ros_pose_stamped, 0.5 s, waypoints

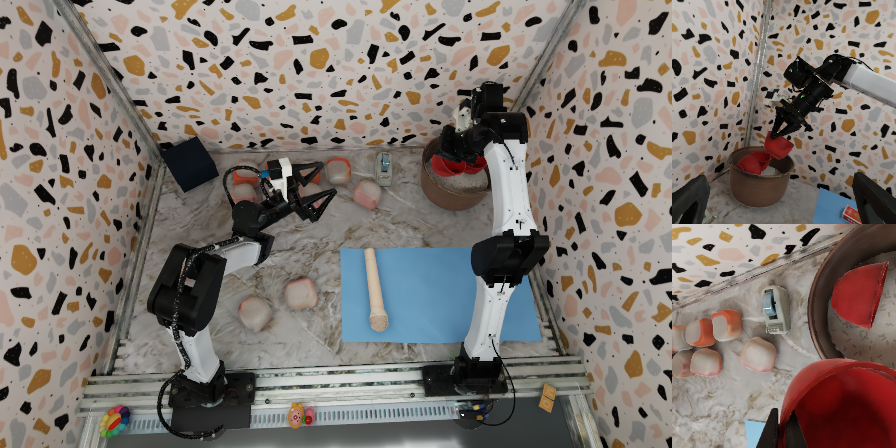R 513 -274 259, 48 27 -84, -16 -91 -39, 6. L 400 22 309, 34 -87 35, -94 -28 21, 94. Camera -89 21 978, 49 -3 -87, -4 -100 1
right_pose: {position: {x: 0.5125, y: -0.2744, z: 0.2590}, orientation: {x: -0.950, y: 0.128, z: -0.228, w: 0.172}}
right_gripper: {position: 0.0062}
left_pose: {position: {x: 0.3999, y: 0.0219, z: 0.3087}, orientation: {x: 0.504, y: -0.266, z: 0.620, w: 0.540}}
left_gripper: {position: 0.0935}

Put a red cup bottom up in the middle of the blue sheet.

right_pose: {position: {x: 0.4821, y: -0.1749, z: 0.2971}, orientation: {x: -0.865, y: 0.097, z: -0.084, w: 0.484}}
right_gripper: {position: 0.0005}
left_pose: {position: {x: 0.4021, y: 0.0209, z: 0.3061}, orientation: {x: 0.497, y: -0.271, z: 0.629, w: 0.533}}
left_gripper: {position: 0.0939}
